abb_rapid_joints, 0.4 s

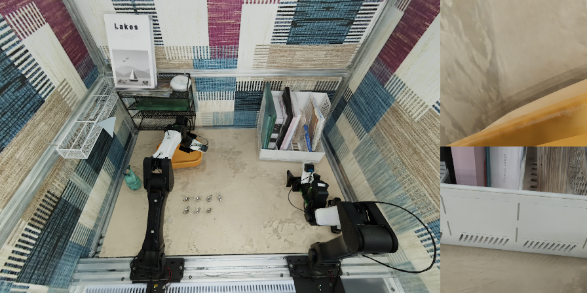R joints -2 86 13 60 -1 -3, 368 -316 98, 97 -2 -26, -1 -100 4, 89. L joints -6 145 133 -55 17 109, 571 192 44, 31 -33 -89, -81 41 -43, 21. Camera -104 64 904, 62 -1 -79, -2 -100 0
T_ROB_R: MoveAbsJ [-2.4,86.4,13.3,59.6,-1.4,-2.5], vmax, fine, tool0;
T_ROB_R: g_MoveTo 89.2;
T_ROB_L: MoveAbsJ [-6.5,145.3,133.0,-55.0,16.9,109.2], vmax, fine, tool0;
T_ROB_L: g_MoveTo 20.6;

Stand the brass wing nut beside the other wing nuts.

T_ROB_L: MoveAbsJ [-6.1,146.1,132.3,-54.9,18.2,109.8], vmax, fine, tool0;
T_ROB_L: g_MoveTo 20.4;
